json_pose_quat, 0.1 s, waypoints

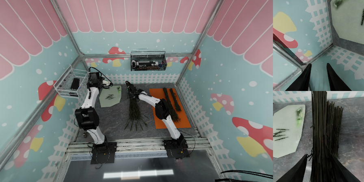R 477 79 93, 56 25 -79, 16 -97 -19, 58. L 534 365 282, 84 15 -52, -54 30 -79, 39. Camera -126 55 884, 65 -4 -76, -5 -100 2
{"right": {"position": [0.477, 0.079, 0.093], "rotation": [0.116, -0.946, -0.047, -0.300], "gripper": 0.058}, "left": {"position": [0.534, 0.365, 0.282], "rotation": [0.432, -0.543, 0.681, -0.235], "gripper": 0.039}}

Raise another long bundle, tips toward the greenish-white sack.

{"right": {"position": [0.481, 0.080, 0.086], "rotation": [0.120, -0.945, -0.046, -0.301]}, "left": {"position": [0.534, 0.366, 0.282], "rotation": [0.432, -0.542, 0.682, -0.233]}}
